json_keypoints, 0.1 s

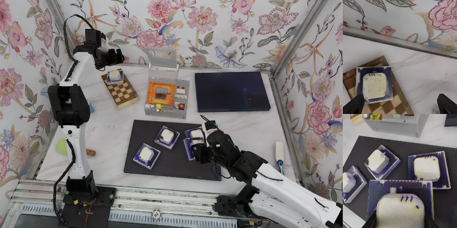R 187 -119 129, 55 46 -70, 34 -89 -31, 51. L 602 305 171, 66 -17 -73, 9 -95 31, 94. Camera -149 -29 865, 55 4 -83, 7 -100 1
{"right": {"points": [121.4, -173.8, 212.4, 175.0, -87.1, 139.8, 199.4, -150.3, 117.3]}, "left": {"points": [523.0, 325.7, 259.1, 607.6, 251.2, 188.9, 596.9, 358.8, 153.8]}}

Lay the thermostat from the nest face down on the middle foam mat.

{"right": {"points": [107.7, -178.5, 192.1, 167.2, -111.9, 107.4, 185.5, -162.7, 98.0]}, "left": {"points": [535.8, 328.8, 222.9, 616.2, 267.5, 136.8, 600.2, 378.7, 117.9]}}
